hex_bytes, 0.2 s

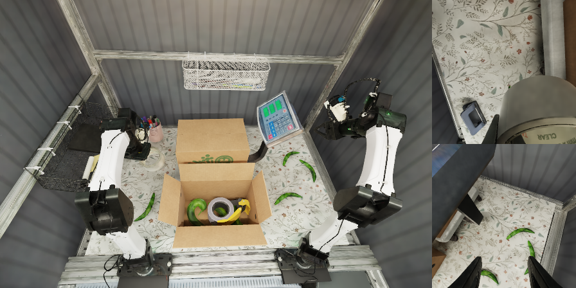R 437 538 533, -35 70 63, 89 5 44, 53. L -285 664 463, 0 98 22, 99 3 -13, 11. Camera 897, 2 77 63, 100 -3 0

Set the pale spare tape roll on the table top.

70D8AE8D37DC7707FE6AB8037B196282476F759FFF
